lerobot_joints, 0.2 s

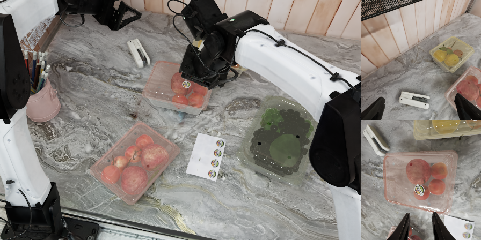R joints 45 126 115 -53 1 48, 383 63 137, 32 30 -90, -2 -95 -32, 32. L joints 8 111 90 -22 41 30, 521 263 210, 64 -58 -51, -67 -74 1, 92. Camera -111 6 720, 53 10 -84, 19 -98 1
{"right_j1.pos": 44.6, "right_j2.pos": 125.6, "right_j3.pos": 114.6, "right_j4.pos": -52.9, "right_j5.pos": 0.6, "right_j6.pos": 47.8, "right_grip.pos": 34, "left_j1.pos": 8.0, "left_j2.pos": 110.9, "left_j3.pos": 90.3, "left_j4.pos": -22.4, "left_j5.pos": 41.4, "left_j6.pos": 30.4, "left_grip.pos": 98}

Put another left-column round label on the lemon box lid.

{"right_j1.pos": 47.9, "right_j2.pos": 129.3, "right_j3.pos": 122.2, "right_j4.pos": -72.0, "right_j5.pos": 5.5, "right_j6.pos": 68.5, "right_grip.pos": 35, "left_j1.pos": 8.0, "left_j2.pos": 110.9, "left_j3.pos": 90.3, "left_j4.pos": -22.4, "left_j5.pos": 41.4, "left_j6.pos": 30.4, "left_grip.pos": 99}
